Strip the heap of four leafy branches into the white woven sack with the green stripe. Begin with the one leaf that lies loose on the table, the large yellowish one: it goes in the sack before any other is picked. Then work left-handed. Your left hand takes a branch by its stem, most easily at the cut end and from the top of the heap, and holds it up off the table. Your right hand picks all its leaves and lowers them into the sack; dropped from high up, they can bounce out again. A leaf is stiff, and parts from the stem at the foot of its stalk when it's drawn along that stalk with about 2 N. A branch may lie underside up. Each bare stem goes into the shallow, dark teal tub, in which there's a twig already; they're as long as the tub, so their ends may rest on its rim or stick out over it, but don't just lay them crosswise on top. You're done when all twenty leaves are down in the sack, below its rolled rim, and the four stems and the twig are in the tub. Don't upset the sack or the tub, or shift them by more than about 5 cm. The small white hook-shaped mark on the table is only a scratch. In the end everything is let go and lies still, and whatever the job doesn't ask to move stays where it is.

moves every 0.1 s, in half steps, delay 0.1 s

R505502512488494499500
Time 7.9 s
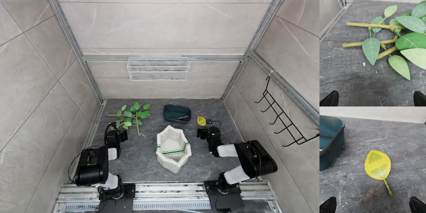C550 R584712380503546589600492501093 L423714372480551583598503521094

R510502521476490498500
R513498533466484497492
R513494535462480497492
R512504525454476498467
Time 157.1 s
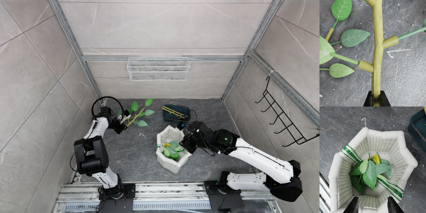C550 R530668330455580539567501575037 L443701371545583534570492429009

L551470467521492468492
L551470467521492468492
L553472465519494468492
L553472463519494468492
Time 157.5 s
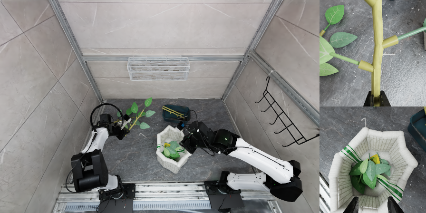C550 R530668330455580539567501575037 L448699362551575543573489433009

L555472463521496468492
L553472461521494468492
L540476480516498475492
L537474485516498477492
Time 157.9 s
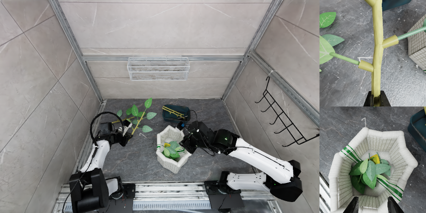C550 R530668330455580539567501575037 L455697353557565551575484436009

L533478487514498479492
L536484477514500479492
L527480488513502483492
L524480494513502483492
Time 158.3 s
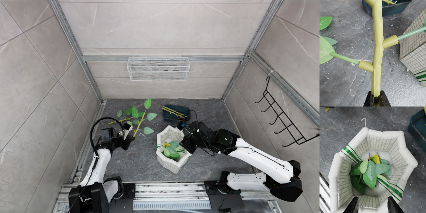C550 R530668330455580539567501575037 L459695349559559555576482437009

L522484494511502485492
L523486490511502485492
L523484490511502487492
L521484492513502487492
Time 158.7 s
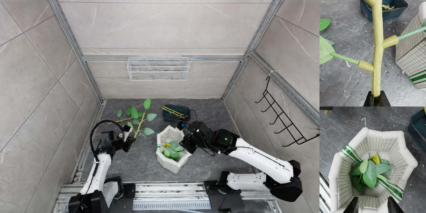C550 R530668330455580539567501575037 L460695347561555557576480438009

L521486492511502487492
L521486492511504487492
L518484498509504489492
L514486503509506491492
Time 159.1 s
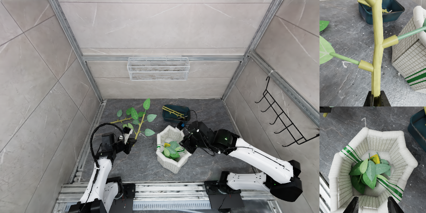C550 R530668330455580539567501575037 L462694345562552559576479439009

L510488505507506493492
L510490505508506495492
L510490505508506495492
L510490505508506495492
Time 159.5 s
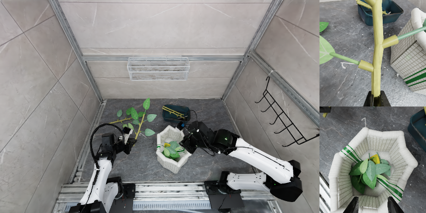C550 R530668330455580539567501575037 L462694345562551559576479439009

L508492505506504495492
L506496503
L504498502
hold
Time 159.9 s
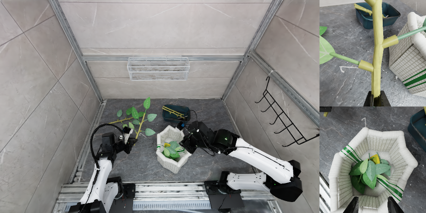C550 R530668330455580539567501575037 L463693345564548560574479437009

hold
hold
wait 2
R480496506501508514500
R459492510500514526500
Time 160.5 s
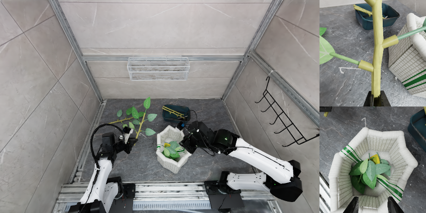C550 R530668330455580539567501575037 L464693345565548560574479436009

R439488515502522540500
R432488522500526546500
R430486528500530550500
R429478532501532554500
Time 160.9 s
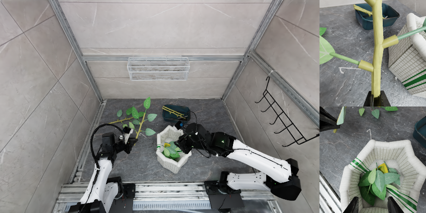C550 R522667331446573542571512570037 L464693345565548560574479436009

R427478533499532554500
R427476535499532556500
R429474534499532556500
R431472536499532558500
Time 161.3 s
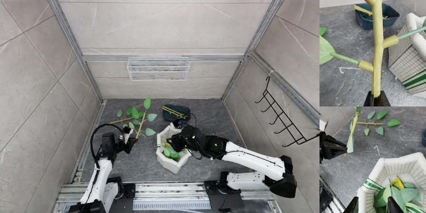C550 R511666334436559550574531559037 L464693345565548560574479436009

R435470536499532556500
R441470535499530554500
R450474530500528550500
R458478528500524546500
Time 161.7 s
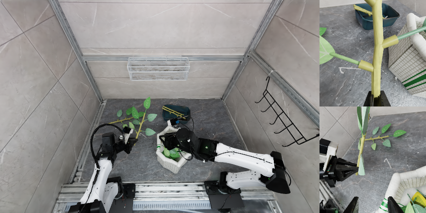C550 R501664338431545557572548549037 L464693345565548560574479436009

R470484525501520538500
R478486522501518532500
R476496522502514524500
R472504523501510516500
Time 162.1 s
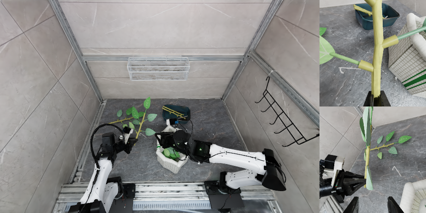C550 R496664340430536562568558544037 L464693345565548560574479436009

R464516527501508510500
R458520528503506508500
R456510530503506510500
R454496530505506514500
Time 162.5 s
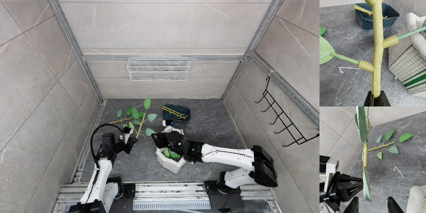C550 R491671342431538562570558542037 L464693345565548559574479436009

R460482530505504516500
R466480527505504516500
R474480522505504514500
R478482518505504512500
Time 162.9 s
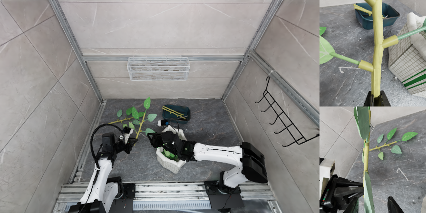C550 R485673345431537562569558543037 L464693345565548559574479437009

R485480513505504512462
R491478513505504510462
R495476510505504510484
R504486518505506506494
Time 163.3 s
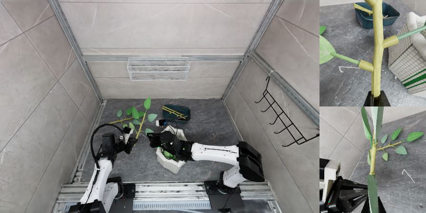C550 R483673344429535561567560544006 L464693345565548559574478437008

R504486518505506506494
R504486518505506506494
R515472509506510503494
R526458500508516503494
R534448495510518501494
R541438492512520501494
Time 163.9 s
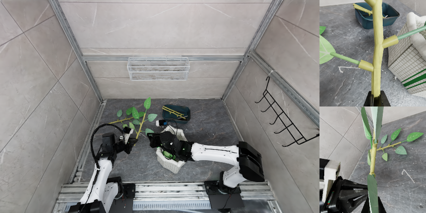C550 R483672344430535562568559543006 L464693345566547559573478436008

R546434494512520501494 L496502502
R544434494512520503494 L490506505
R538440501510518503494 L485510507499492506492
R535442505510516505494 L483512510497490506492
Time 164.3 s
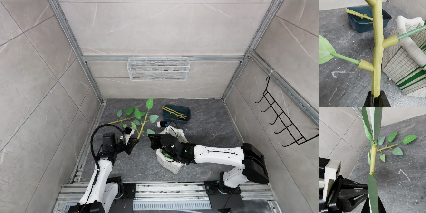C550 R485670341433535565571557542006 L467691344570544556569478431008

R533444509508514505494 L481514512495488507492
R533446509511514507494 L481512510495488507492
R533444509511514507494 L481510510497488506492
R533446509511514507494 L481510510497488506492
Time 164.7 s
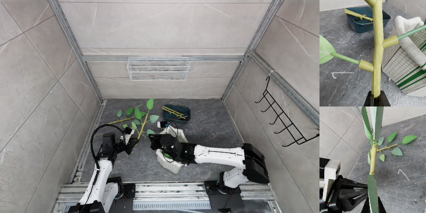C550 R485670341433535565571557542006 L467691344570544556569479431008

R531448509509514507494 L481510510495488507492
R529452511509514507494 L481514510492486505492
R529452511509514507494 L481514510492486505492
R529452511509514507494 L481514510492486505492
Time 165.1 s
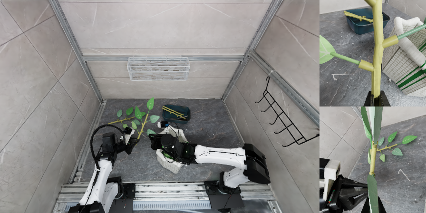C550 R486669341433535565571557542006 L467690344570543556568480430008

R529452511509514507494 L481514510492486505492
R529452511509514507494 L481514510492486505492
R529452511509514507494 L481514510492486505492
R527452512509514507494 L481514510492486505492
R527452512509514507494 L481514510492486505492
R527452512509514507494 L481514510492486505492
R527452512509514507494 L481514510492486505492
R519462506507510505494 L490508503494492501492
R496506498 L515494493499508494492
R483544491495492490494 L523486488503514492492
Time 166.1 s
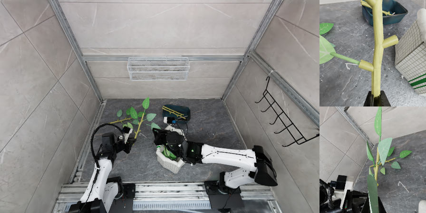C550 R492657344438525574570560539006 L461695346560551562578481441009

R481550490495490488494 L523484490505514492492
R483544489495490490494 L519484490505512492492
R487532491495492492494 L519484492505512492492
R493520493496494496494 L515488493503510494492
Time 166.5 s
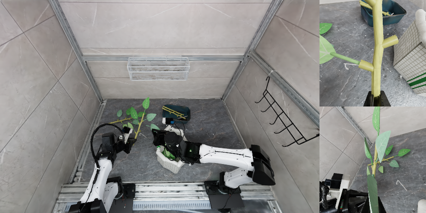C550 R490660344438528573572558539006 L462694346561550561577480440009

R497512494 L512492495502508496492
R500508496 L506496497
R502504498 L504498500
hold
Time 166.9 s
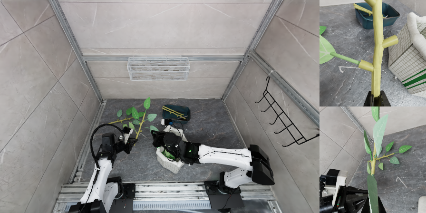C550 R489662343437530571572557540006 L463693345565548559574478437009

hold
hold
L496500502
L496498502
